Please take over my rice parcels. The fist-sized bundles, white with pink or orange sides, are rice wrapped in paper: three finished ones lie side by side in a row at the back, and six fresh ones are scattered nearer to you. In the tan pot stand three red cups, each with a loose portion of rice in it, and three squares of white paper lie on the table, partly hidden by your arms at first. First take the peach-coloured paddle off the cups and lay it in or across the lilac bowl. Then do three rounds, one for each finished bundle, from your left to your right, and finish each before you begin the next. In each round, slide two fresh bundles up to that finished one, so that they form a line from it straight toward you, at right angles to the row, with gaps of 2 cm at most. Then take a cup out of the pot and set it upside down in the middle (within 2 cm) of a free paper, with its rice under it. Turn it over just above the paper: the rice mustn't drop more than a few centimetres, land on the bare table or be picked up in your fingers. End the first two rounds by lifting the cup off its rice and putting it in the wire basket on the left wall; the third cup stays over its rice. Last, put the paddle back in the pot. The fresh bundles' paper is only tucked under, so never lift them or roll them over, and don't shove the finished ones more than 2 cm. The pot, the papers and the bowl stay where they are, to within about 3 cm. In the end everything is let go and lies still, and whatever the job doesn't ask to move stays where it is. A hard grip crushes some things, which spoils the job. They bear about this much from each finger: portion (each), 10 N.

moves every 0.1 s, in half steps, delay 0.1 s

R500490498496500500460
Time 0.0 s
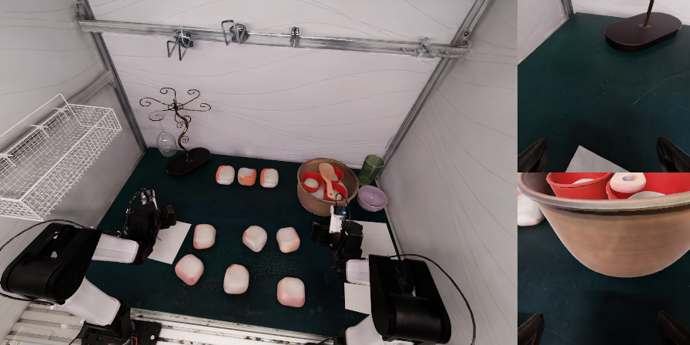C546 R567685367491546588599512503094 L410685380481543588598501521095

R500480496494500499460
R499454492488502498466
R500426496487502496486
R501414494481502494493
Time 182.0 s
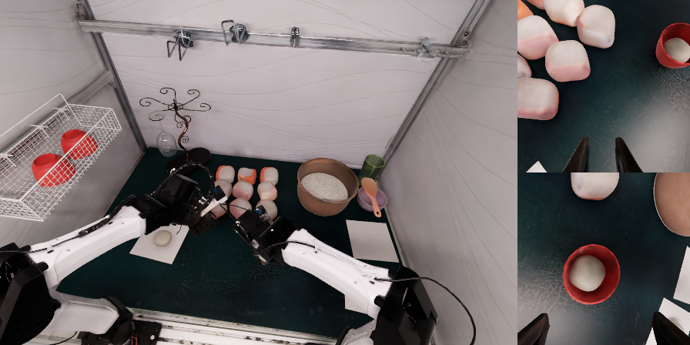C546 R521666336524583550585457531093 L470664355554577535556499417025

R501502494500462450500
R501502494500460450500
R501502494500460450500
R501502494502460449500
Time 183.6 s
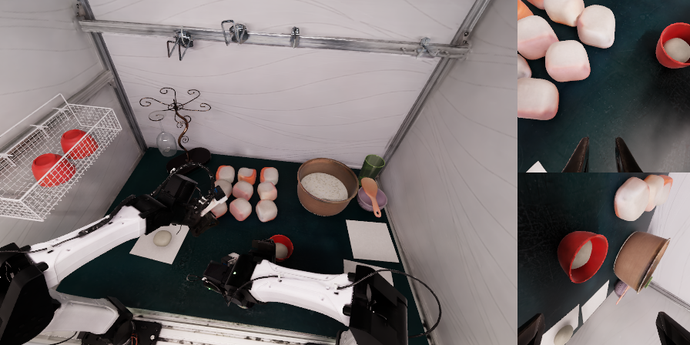C546 R514666326537558573493424565094 L470664355554577535556499417025

R510504483498468438500
R508504483498466438500
R510504483498466436500 L510502499500502500500
R508504483498466436500 L520504500
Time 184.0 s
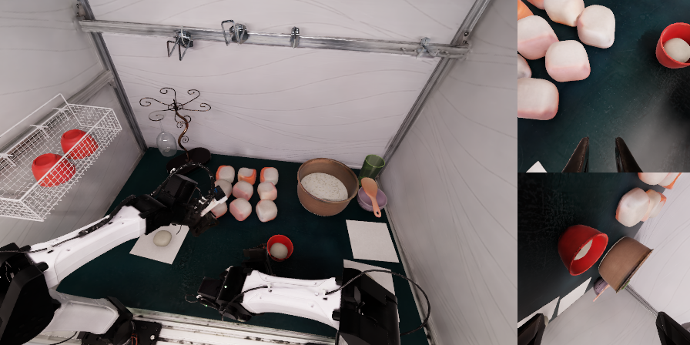C546 R512666323537551578466429562094 L471664355554577535556499417025

R508502483498466436500 L546508498498508498500
R506502483498466434500 L569510504500512496500
R508502485498468438500 L586506510501514492500
R508502487499470442500 L596496514502514488500
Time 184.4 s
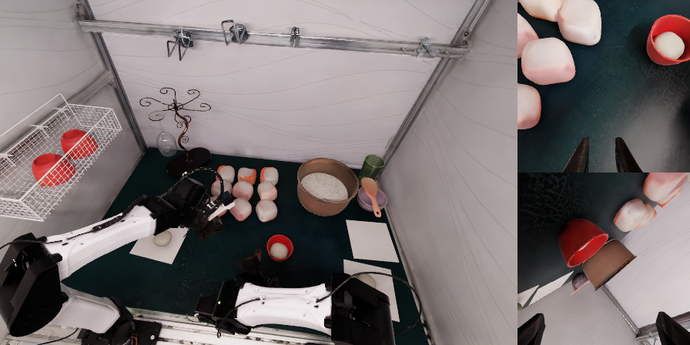C546 R511666320535544583443440556094 L479670352554580528550496413025

R511502489499474446500 L594488515504512485500
R509500489500474448500 L596484514502512486500
R507500489500474448500 L598486510502514486500
R507502489500476448500 L598488510500514486500
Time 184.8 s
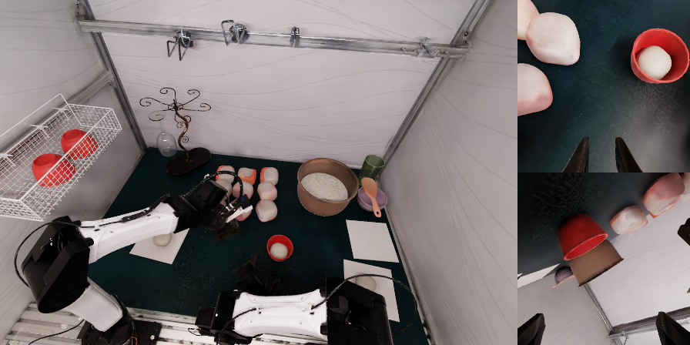C546 R510666317532539586428451549094 L492672353558578523543494410025

R507502489500476448500 L597494506498514486500
R507502489500476448500 L595494506498514486500
R509502489500476450500 L589492505498514486500
R509502493501482458500 L567488506500510486500
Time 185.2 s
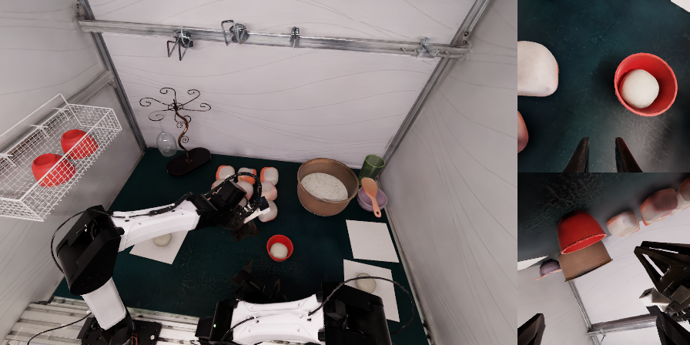C546 R509666315528536589417463541094 L506675353561577516536491407025

R509502495501482458500 L557486505501510488500
R509500495503484459500 L551484506501508488500
R509502493503484459500 L553484506501508490500
R509502495501484462500 L547488502499508490500
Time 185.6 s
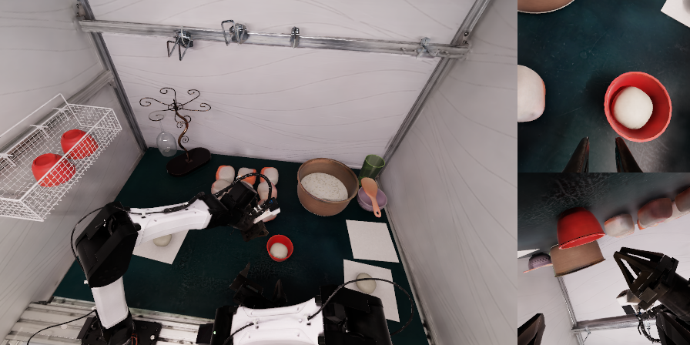C546 R508665314526534591411471536094 L513676353564576514532490406025

R512504497502486464500 L539488503499506492500
R512502497502488468500 L535488504499506492500
R510502499503490473500 L527486505501504492500
R508500499503490473500 L527488503499504492500
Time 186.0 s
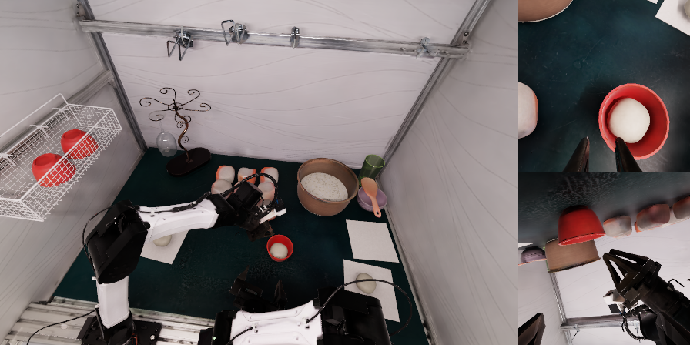C546 R508666313524533591408478532094 L517677353565575512530489405025

R510500499503490471500 L526488501499504492500
R508500497503488471500 L531488502499504492500
R508502497503490473500 L529488503501504492500
R510502499503492475500 L525486503501504492500
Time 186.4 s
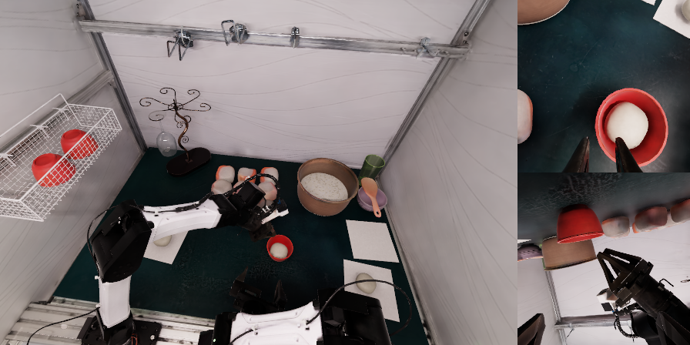C546 R508666313523532592406482530094 L519677353565575510529488405025

R510500501503494477500 L519484504501504494500
R512502501504494479500 L517484506501502494500
R512502501504494479500 L515484506501502494500
R512502501504494479500 L512486502501502494500
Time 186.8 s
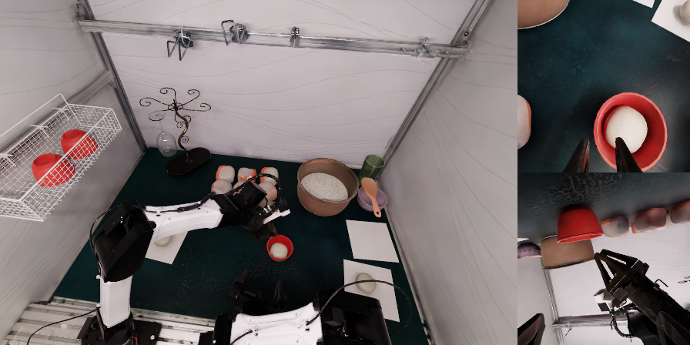C546 R508666312523531592406483529094 L520677353566575510528488405025

R510500501504494481500 L510490503
R506500501502496486500 L508492503
R504500500501498492500 L506494503
L504496501
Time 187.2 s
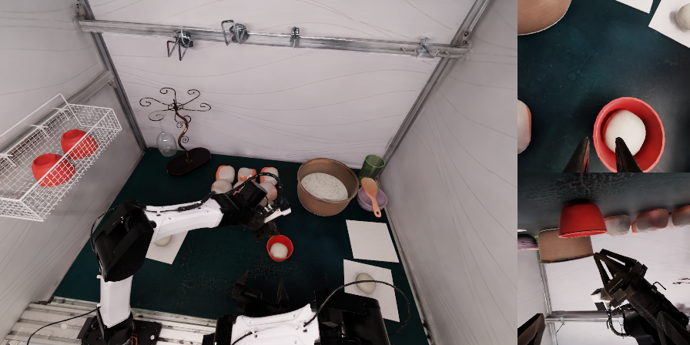C546 R509666313523529593404490527094 L521676353568573510527488405025

hold
hold
hold
L502512502
L504522501
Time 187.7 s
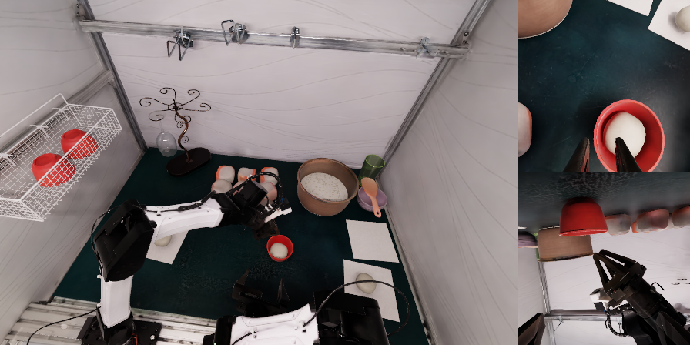C546 R509666312523528593404491527094 L521675353568573510527488404025

L508538503
L508546503
L506548501
L502544500
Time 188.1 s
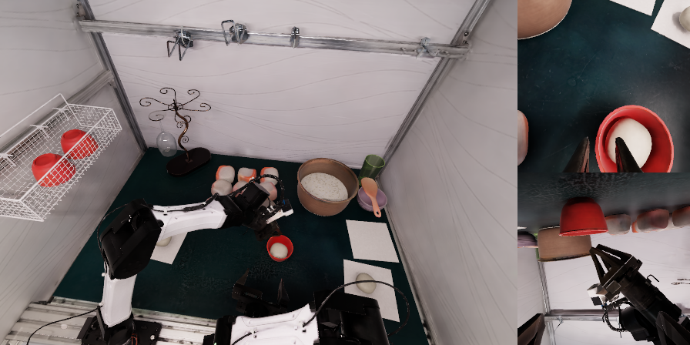C546 R509666312523528593404491527094 L524680354569572510526488404025

L500540498
L500536498
L498534496
L498534496
